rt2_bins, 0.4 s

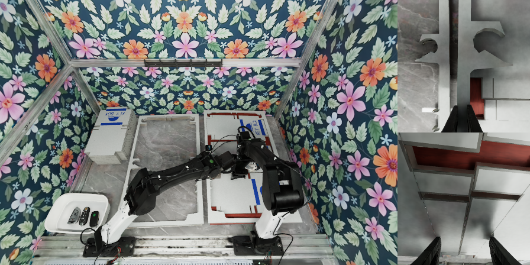R 307 -225 68, -1 30 -95, -100 -10 -2, 59. L 302 -107 94, 45 3 -89, 0 -100 -3, 13. Camera -107 -62 916, 62 0 -79, -1 -100 0

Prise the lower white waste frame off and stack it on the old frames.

0 130 123 150 127 126 131 91 127 128 127 129 128 128 255
